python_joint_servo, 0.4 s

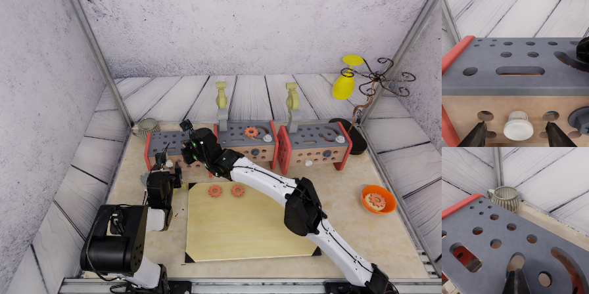R joints 54 150 141 -14 11 5, 461 248 178, 71 59 -39, 64 -77 -1, 0. L joints -1 88 20 53 -7 -2, 397 314 125, 97 9 -23, 9 -100 0, 56. Camera -125 94 848, 65 2 -76, 1 -100 -2
right.servo_j([0.938, 2.621, 2.458, -0.253, 0.183, 0.095])
right.gripper.move(0.000)
left.servo_j([-0.018, 1.536, 0.357, 0.917, -0.130, -0.035])
left.gripper.move(0.056)

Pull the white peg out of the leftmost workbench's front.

right.servo_j([0.938, 2.627, 2.444, -0.252, 0.190, 0.098])
left.servo_j([-0.018, 1.541, 0.355, 0.923, -0.129, -0.035])
left.gripper.move(0.010)
